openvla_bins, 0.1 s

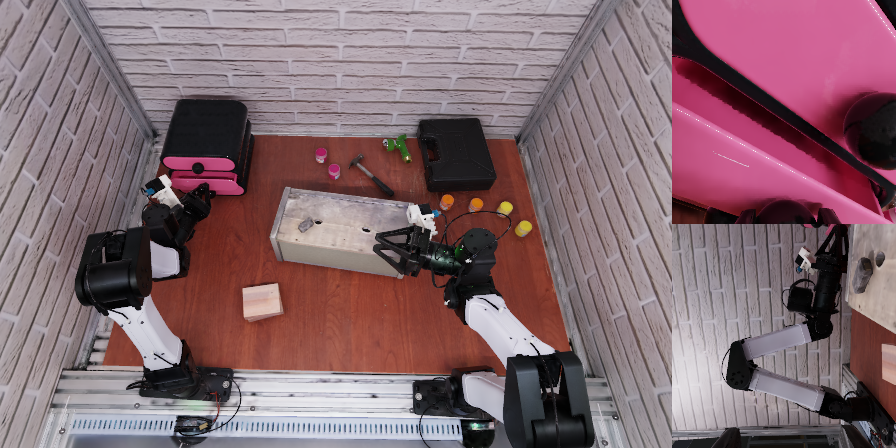R 92 41 804, -97 -23 12, -1 51 86, 47. L -352 -89 1030, 19 -75 63, 75 -31 -59, 29. Camera 961, 1 -48 -88

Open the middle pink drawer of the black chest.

128 128 128 128 128 128 137 129 133 129 122 131 132 51
